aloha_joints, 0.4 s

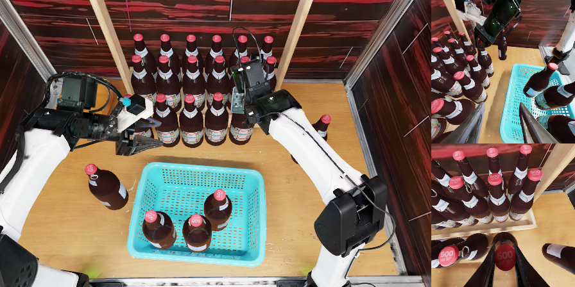R joints 26 110 103 -41 21 23, 486 -133 236, 71 -5 -70, -9 -100 -2, 29. L joints -9 92 82 -47 59 52, 343 107 276, 15 -88 -45, -99 -17 1, 55. Camera -7 -12 867, 48 -4 -88, -1 -100 3
[-0.154, 1.602, 1.430, -0.814, 1.024, 0.913, 0.59, 0.452, 1.915, 1.791, -0.719, 0.374, 0.409, 0.30]

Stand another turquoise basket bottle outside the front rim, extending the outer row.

[-0.154, 1.602, 1.430, -0.814, 1.024, 0.913, 0.60, 0.457, 1.906, 1.705, -0.649, 0.373, 0.402, 0.00]
